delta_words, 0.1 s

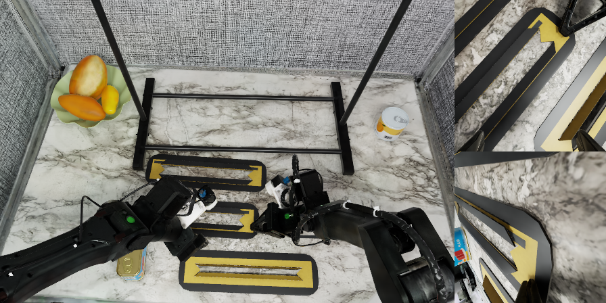R 72 880 293, -73 68 8, 68 74 -1, 0. L -77 812 263, 43 87 24, 59 -8 -80, 79. Camera 893, 0 87 50, 100 0 0

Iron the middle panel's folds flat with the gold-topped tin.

R right 13 down 24 near 13 tipnear 4 cw 1 tipright 6 L left 35 up 11 near 11 tipnear 1 ccw 11 tipleft 1 open 1
